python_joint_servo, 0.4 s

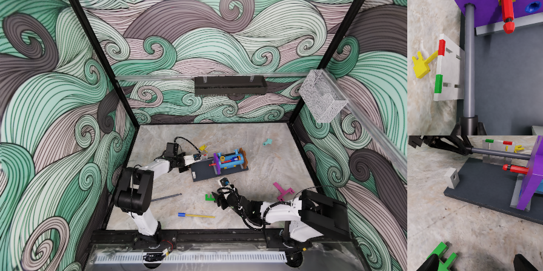R joints 68 87 24 30 26 21, 208 -1 77, 70 53 -48, 57 -82 -7, 69. L joints -11 100 53 -8 29 64, 378 144 64, 40 -58 -71, -92 -21 -34, 15. Camera -114 61 905, 64 1 -77, -1 -100 -2
right.servo_j([1.179, 1.514, 0.419, 0.530, 0.452, 0.369])
right.gripper.move(0.069)
left.servo_j([-0.194, 1.751, 0.924, -0.139, 0.502, 1.123])
left.gripper.move(0.015)

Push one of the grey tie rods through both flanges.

right.gripper.move(0.070)
left.servo_j([-0.233, 1.774, 0.960, -0.137, 0.481, 1.094])
left.gripper.move(0.000)
